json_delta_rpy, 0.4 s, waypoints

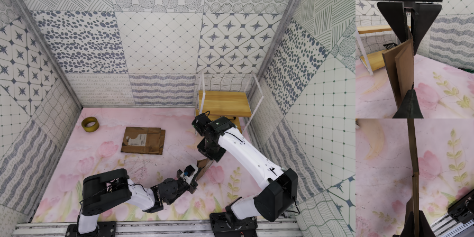R 226 -216 197, 12 -11 -99, -71 -71 -1, 3. L 184 -166 152, 60 -80 -4, -80 -60 -2, 0. Camera -133 -28 888, 64 -7 -76, -7 -100 2

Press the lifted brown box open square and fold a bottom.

{"right": {"position": {"x": 0.2, "y": -0.3, "z": -0.2}, "rotation": {"roll": -0.1, "pitch": -0.1, "yaw": -0.1}, "grip": 0.01}, "left": {"position": {"x": 0.1, "y": -0.8, "z": 10.6}, "rotation": {"roll": -2.2, "pitch": -0.5, "yaw": 0.5}}}
